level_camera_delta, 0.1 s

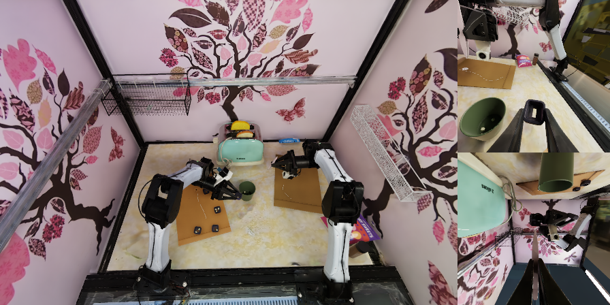R 205 693 526, -98 18 5, -5 0 -100, 9. L 24 750 405, 93 16 -34, -30 -24 -92, 31. Camera 907, 0 76 65, 100 0 0

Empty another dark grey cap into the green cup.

R500500500500500500491 L459495498511494504489
